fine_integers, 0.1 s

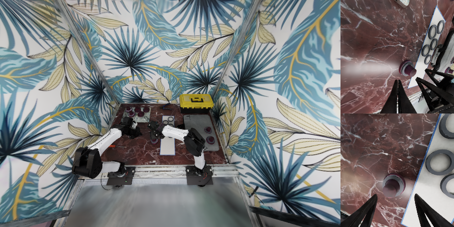R 265 54 77, 25 27 -93, 24 -95 -21, 74. L 272 184 99, 23 -44 -87, 24 -84 49, 0. Camera -110 -56 888, 62 -2 -79, -2 -100 2
26542,5366,7746,-28536,-3158,-4076,7363,27243,18417,9889,26100,4006,2333,0

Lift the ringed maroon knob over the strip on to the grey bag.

26678,6398,7771,-29973,-3232,-6023,8165,30147,21092,10750,26431,3368,2582,0
